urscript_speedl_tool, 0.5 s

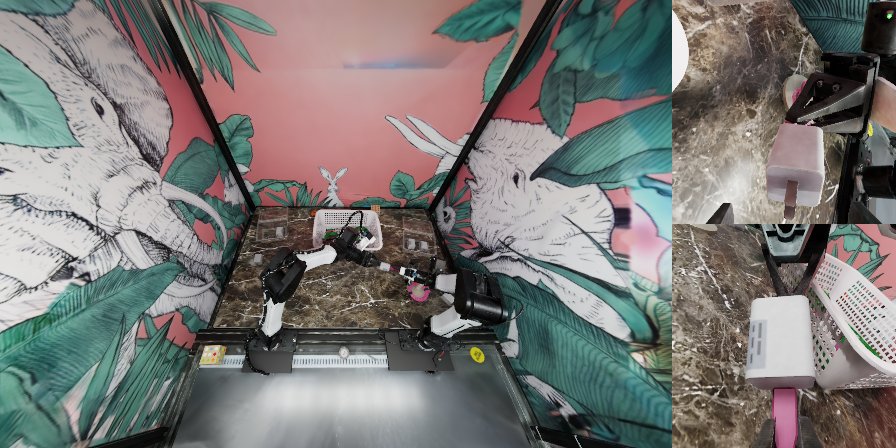R 278 810 394, -88 23 42, 28 -46 84, 12. L 180 766 408, 86 51 -7, 37 -70 -61, 62. Camera 900, 1 77 63, 100 -2 0

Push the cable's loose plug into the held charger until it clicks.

speedl(in_tool([-0.043, 0.030, -0.006, -0.02, -0.18, 0.24]), a=5) # right
rq_move(255) # right
speedl(in_tool([-0.037, -0.055, -0.121, 0.22, 0.12, -0.02]), a=5) # left
rq_move(86) # left
